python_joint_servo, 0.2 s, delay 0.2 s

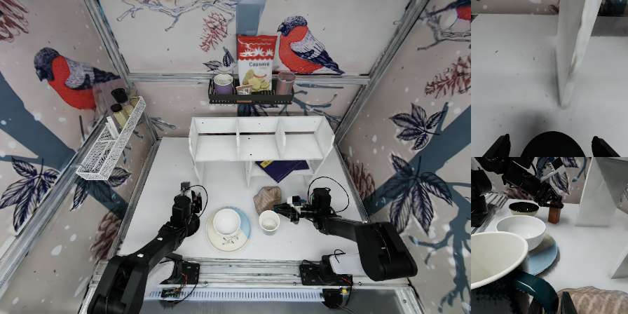R joints 7 80 18 31 -73 -36, 226 -116 116, 13 98 -14, 99 -12 10, 13. L joints -14 60 11 23 -12 -7, 306 267 86, 90 0 -44, 1 -100 1, 68. Camera -115 60 889, 63 0 -78, 1 -100 0
right.servo_j([0.118, 1.398, 0.314, 0.533, -1.278, -0.620])
right.gripper.move(0.013)
left.servo_j([-0.240, 1.045, 0.183, 0.400, -0.207, -0.120])
left.gripper.move(0.068)

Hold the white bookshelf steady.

right.servo_j([0.125, 1.677, 0.249, 0.762, -1.302, -0.674])
right.gripper.move(0.000)
left.servo_j([-0.288, 0.740, 0.230, -0.087, -0.251, -0.141])
